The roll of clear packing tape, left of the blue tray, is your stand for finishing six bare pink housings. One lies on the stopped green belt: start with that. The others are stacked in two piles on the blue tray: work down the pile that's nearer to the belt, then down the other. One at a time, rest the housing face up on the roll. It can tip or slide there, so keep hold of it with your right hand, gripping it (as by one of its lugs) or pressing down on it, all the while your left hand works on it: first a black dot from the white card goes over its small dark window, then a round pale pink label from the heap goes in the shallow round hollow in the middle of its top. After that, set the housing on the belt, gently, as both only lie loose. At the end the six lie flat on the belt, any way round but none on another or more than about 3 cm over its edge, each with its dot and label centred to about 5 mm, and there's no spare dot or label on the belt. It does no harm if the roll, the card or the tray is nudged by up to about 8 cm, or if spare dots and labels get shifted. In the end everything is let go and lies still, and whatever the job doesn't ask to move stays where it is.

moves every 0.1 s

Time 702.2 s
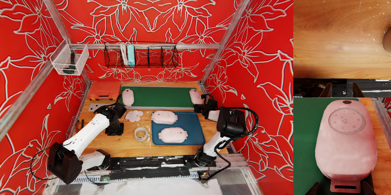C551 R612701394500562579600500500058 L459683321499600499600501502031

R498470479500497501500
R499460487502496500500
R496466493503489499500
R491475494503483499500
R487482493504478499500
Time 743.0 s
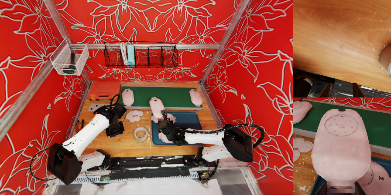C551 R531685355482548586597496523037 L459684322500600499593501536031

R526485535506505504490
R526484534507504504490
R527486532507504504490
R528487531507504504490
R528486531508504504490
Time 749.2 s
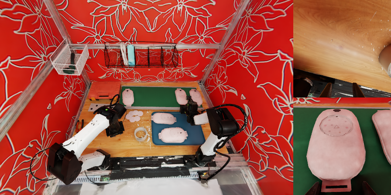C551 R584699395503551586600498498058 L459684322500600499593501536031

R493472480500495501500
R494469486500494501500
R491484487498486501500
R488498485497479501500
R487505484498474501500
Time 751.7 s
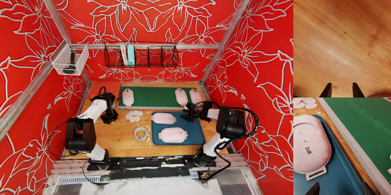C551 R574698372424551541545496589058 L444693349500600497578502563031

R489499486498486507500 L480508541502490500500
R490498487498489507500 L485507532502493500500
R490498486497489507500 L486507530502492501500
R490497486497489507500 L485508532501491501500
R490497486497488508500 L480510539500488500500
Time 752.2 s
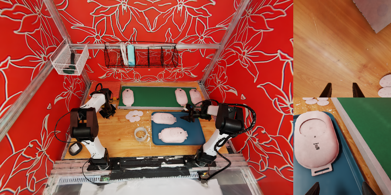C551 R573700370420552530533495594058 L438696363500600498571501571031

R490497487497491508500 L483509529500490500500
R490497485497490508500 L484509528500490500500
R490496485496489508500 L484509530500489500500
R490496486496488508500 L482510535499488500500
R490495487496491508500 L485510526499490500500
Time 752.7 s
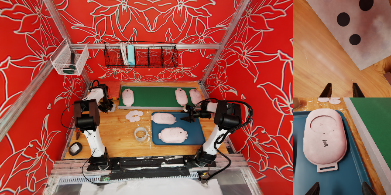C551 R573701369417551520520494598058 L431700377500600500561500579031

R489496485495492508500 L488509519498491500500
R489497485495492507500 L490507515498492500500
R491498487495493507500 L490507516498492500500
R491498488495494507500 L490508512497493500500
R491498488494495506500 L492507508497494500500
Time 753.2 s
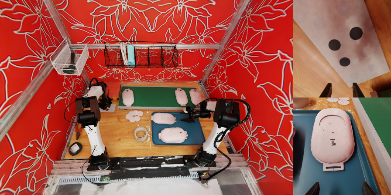C551 R572702366415550513511493599058 L427702385500600501554499584031

R492497489494496506500 L494507506497495500500
R492497490494496506500 L495506505497495500500
R492498490494497506500 L495506504497495500500
R492498490493497505500 L494506504497495500500
R492498489493497505500 L494507504497496500500
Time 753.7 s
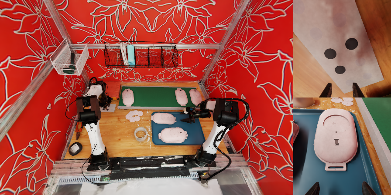C551 R572702366414549510507493599058 L425703389500600501551499586031

R492497490493498505500 L495506502497497500500
R492498490493498505500 L497506500497497500500
R492498491492499505500 L499505497496498500500
R492498491492499505500 L499505497497498500500
R492497492492499504500 L499505497497498500500
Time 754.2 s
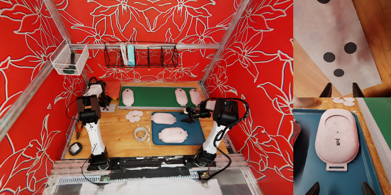C551 R572702365413549509506493600058 L424703390500600501550499587031

R492497492493499504500 L499505497497498500500
R493497493494500504500 L499504498497499500500
R495497494495500504500 L499503498
R497497497497501503500
R498497499498501502500
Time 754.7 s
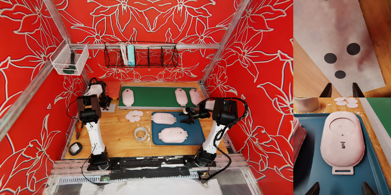C551 R571702363412547505505499600058 L424704389501600498549501587031

R499497501
R499498501
hold
hold
hold
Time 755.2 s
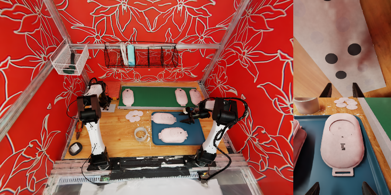C551 R570701363412546505506500600058 L424704389500600498549502587031

hold
R496505501501500501500 L500503500
R491510502501499502500 L500508499
R488515502501499503500 L500510498
R488518500500499503500 L500511498
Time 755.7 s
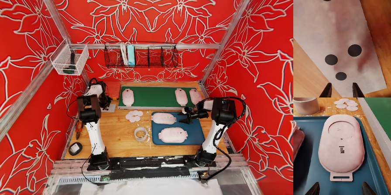C551 R567703364411545504504499600058 L424705389500600498548502587031

R491517499 L500510498
R493514501 L500509500
R495510501501501501500 L500508499
R495510501 L501510499
R495510500 L501511498
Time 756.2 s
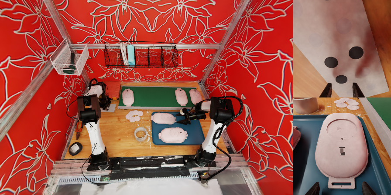C551 R565706364410543504504499600058 L424706389500600499548501588031

R496509500 L501511498
R495509500 L501512498
R495509500 L501512498
R496509499 L501511498
R498508498 L501510498
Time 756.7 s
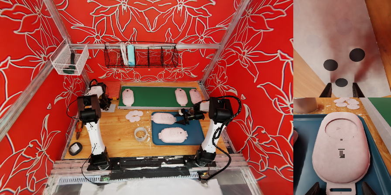C551 R563708364410543504504499600058 L424708389500600499548501588031

R500506499 L501509498
R500506498 L501509498
R500505498 L501507498
R500505498 L500504499
R500505498 L500502500
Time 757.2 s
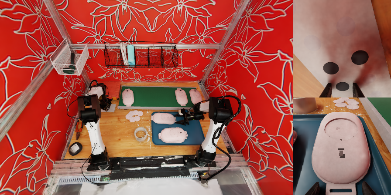C551 R563708364410543505505499600058 L424709388500600498548501588031

R501504499 L500502499
R501504499500499500466 L500502499499500500481
R502504499500499499466 L500502499499500500481
R502504500501499498482 L500502499499500500490
R502504500502499497489 L501502499
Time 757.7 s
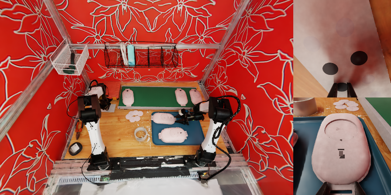C551 R562708364409540505506501600037 L424709388500600499548501588016

R502504500501499497489 L501502499
R502504500501499497489 L501502499
R502504500501499498490 L501502499500500500506
R502504500 L501502499
R502503500 L501502499
R502503501 L501502498
R502503501 L501502498
R502503501 L501502498
R502503501 L501502497
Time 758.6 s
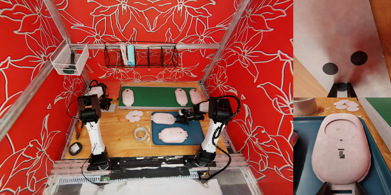C551 R562708364409540505505500600037 L424709388500600499548501588016

R502503501 L501502498
R501503500 L501502498
R501503500 L501502497
R501503500 L501502497
R502503501 L501502498
R502503501 L501502497
R501489501 L501495498
R500475500501500500490 L501488497
R499460500 L501484498
R498446500501500502490 L500479499
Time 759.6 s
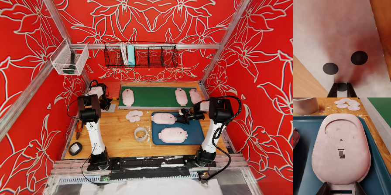C551 R563706364410544504503499600037 L424709388500600498548502588016

R496442500500501505490 L500477499
R490436498499504509490 L500474503
R484433493497506512490 L500472506503500500500
R482434492496507513490 L499472506504500500500
R476441488495509514490 L503471501504502500500
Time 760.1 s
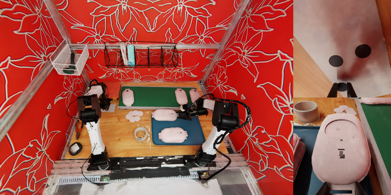C551 R563692364412548507504493600037 L424707387501600495548504587016

R472449485494511515490 L506469496504503500500
R471456484494512515490 L509468491504505500500
R472457490497512515490 L512467487505507500500
R474461495499511515490 L514467485506508501500
R474464495499510515490 L516468486507509501500
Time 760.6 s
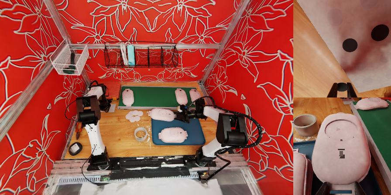C551 R555686358413547517518497598037 L427705380501600492552507585016

R474468493500510515490 L516470488507510501500
R474469493501509513490 L515471490508510500500
R472471491501510512490 L514472491508510500500
R471470491502511511490 L514472490508509500500
R468471488503513511490 L515472491509509500500
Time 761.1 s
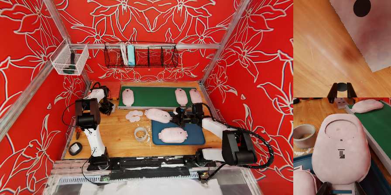C551 R546685352415546528531500595037 L432702371501600491559507580016

R466471487503514510490 L515473491509509500500
R465471488504516510490 L515473490508510500500
R467471490504517510490 L515474491508510500500
R470471491504518511490 L515475490508510500500
R473471493504519511490 L515476488508509500500
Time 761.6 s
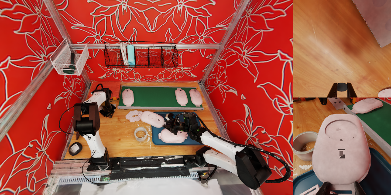C551 R533685342422548540545499589037 L438700363500600492567506574016

R474470494505519511490 L514476488508509500500
R475470494505519512490 L514476489508509500500
R476469494505520512490 L514476490508509500500
R477469494505520513490 L515477489507509500500
R476468493505521514490 L515478487507509499500
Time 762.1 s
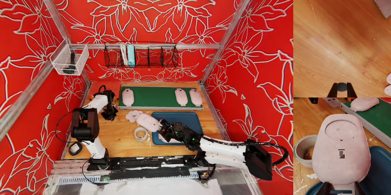C551 R524687334432551553559494581037 L443697356499600493574505568016

R475467493505521515490 L514478486506509499500
R471462492505523517490 L514478484506509499500
R467456491505524520490 L515478484506509499500
R464456487504526521490 L515479482505509499500
R465461483502528521490 L515480482505509499500
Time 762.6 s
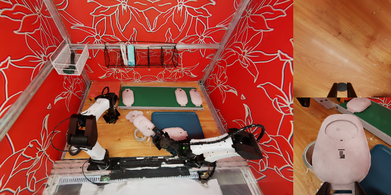C551 R513686325445548569573487567037 L448694349499600495580504560016

R477468490501523519490 L510482488505507499500
R482474490500522517490 L510482488504507499500
R485480488499522515490 L511482486504507499500
R479490483499521514490 L514481482504508499500
R478500478499519514490 L515481480505509499500
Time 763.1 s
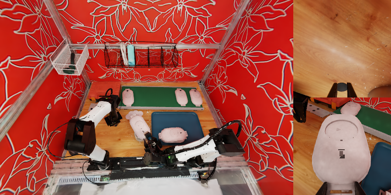C551 R503685318459543581586490549037 L452693343499600495585504553016

R490512487498516512490 L514481480505508499500
R497517494499513511490 L514482481504507498500
R501507499499509511490 L509484487504505499500
R499499498498506512490 L509484487504504498500
R497496495497504511490 L511484484504504498500
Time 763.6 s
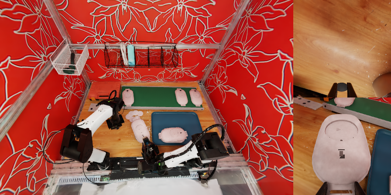C551 R502694315468543584591491540037 L456691336498600495589504545016

R497493495497503510490 L509484487504503498500
R497497495497503508490 L509484487504503498500
R497497495497502508490 L508485488503503498500
R497499494497502507490 L509486487503503498500
R496496494497501507490 L507486490504503498500
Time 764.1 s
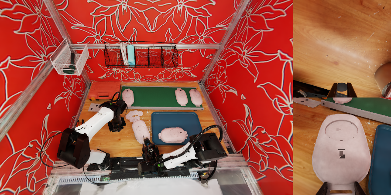C551 R503697315469544584592493538037 L460689331498600496592504540016

R496496494497501507490 L506487491504502498500
R496497494496501506490 L505487492504501498500
R496499494496501506490 L506487491504502498500
R497501493496500505490 L506487491504502498500
R497503493495500504490 L506486490504502498500
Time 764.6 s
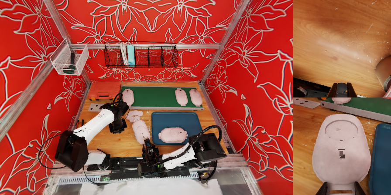C551 R503697314469543585593495537037 L461689328498600496593504537016

R497503493495500504490 L504487493503501498500
R497502493495500504490 L502488496503500498500
R497502493494499503490 L501489497503500498500
R497502493494499503490 L501489498504500498500
R497502493494499502490 L501489499504500497500
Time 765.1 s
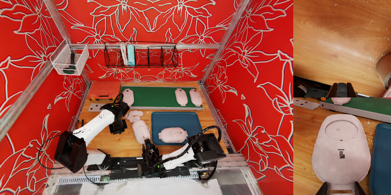C551 R503697314469542585593496536037 L462688327497600496593504536016

R497502493494499502490 L501489499504500497500
R497502493495499502490 L501490499503500498500
R498502494495498501490 L502493499
R498502495496498501490 L502496500
R498502496496498500490 L503497502
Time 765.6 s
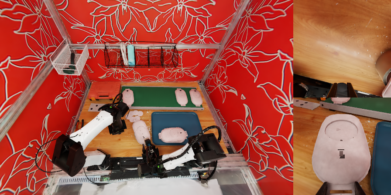C551 R503697314469543585593498536037 L462686326498600497593503536016

R498501496497498501490 L502497503
R498501496497499500490 L502497503
R498501497 L502497503
R499501498 L502498502
R499501498
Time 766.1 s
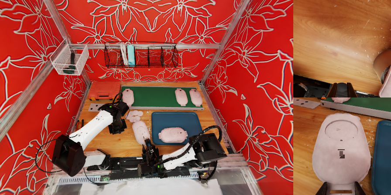C551 R502697313468544584593499536037 L462686327499600499593502536016

R499501498
R499501498
R499501498
R499501499
R499501499
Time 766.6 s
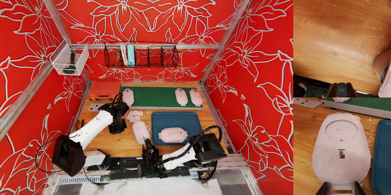C551 R502697313468545584593499536037 L462685327499600499593501536016

hold
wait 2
L514499497
R499500499501499501490 L528498493498500499500
L539498491497499499500
L540499490496497499500
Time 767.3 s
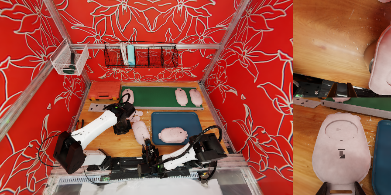C551 R502697313468545583593499536037 L472684325501600498595500532016

L539501489495495499500
L540501490495495499500
L541502491495495500500
R501500502 L541502492496495500500
L538504495497495500500
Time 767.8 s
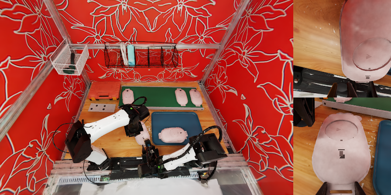C551 R502697312467544583593499537037 L489683321502600494595500532016

L533506498498495500500
L528507501498496501500
L523507501499496501500
L518506501499497501500
L514506501
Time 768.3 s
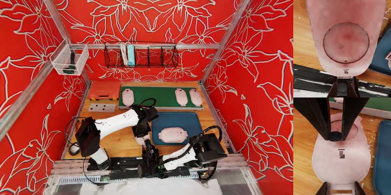C551 R502697313467544583593499538037 L499684320502600493594500535016

L510506501
L506508501
L503510501
L501511501
L500512500
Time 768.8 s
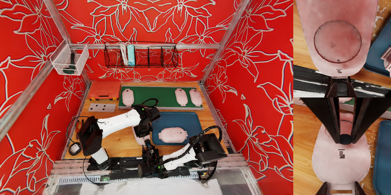C551 R502697313467544583593499538037 L502684321503600494593499536016

L499513499
L497514499
L496515498498500503500
L495515497498500503500
L495515497498500503500
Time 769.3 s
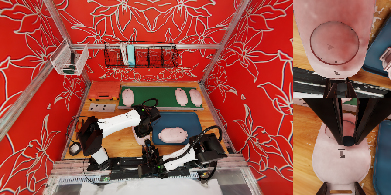C551 R502697313467544583593499538037 L502685321504600494593498536016

L496514498498500503500
L496513498498500503500
L496512498498500503500
L495512497498500503500
L495513497497500504500
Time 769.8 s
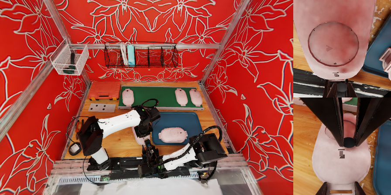C551 R502697313467544583593499538037 L502686321504600494593498536016

L495512497497500504500
L496510498498500503500
L497506499
L498502500
hold
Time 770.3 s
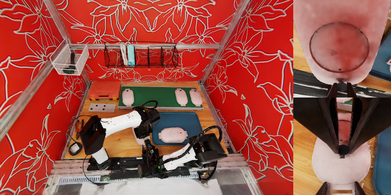C551 R502697313467544583593499538037 L501689320501600492593502536016

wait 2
L499500499
L498501498
L497501498
L498500499
L499498500
L500497501
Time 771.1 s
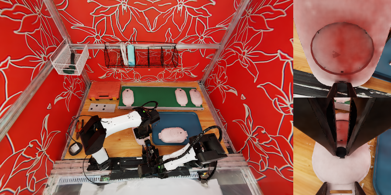C551 R502697313467544583593499538037 L501690320501600492593502536016

L500497500
L500497500
L500497500
L500497500
L500498500
L500498500
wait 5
R500500500 L500501501
R500501500 L500502501
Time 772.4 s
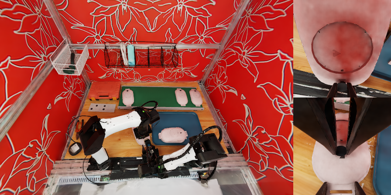C551 R502697313467544583593499538037 L501690320502600492593501536016

L500502500500500500514
L500501500500500500511
L500500500500500500506
hold
hold
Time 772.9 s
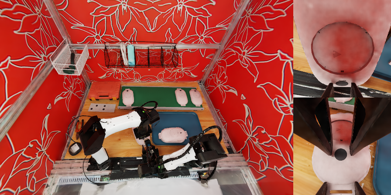C551 R502697313467544583593499538037 L501690320501600492593502536027

hold
L498487500500500500538
L496475501500500500538
L484476508500500500520
L472482517
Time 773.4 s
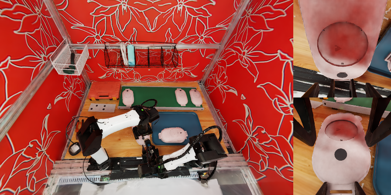C551 R502697313467544583593499538037 L499685321503600493593500537065

L462493521500500501500
L465500526500502502500
L471504530500504503500
L477504535501504503500
L481505541502504503500
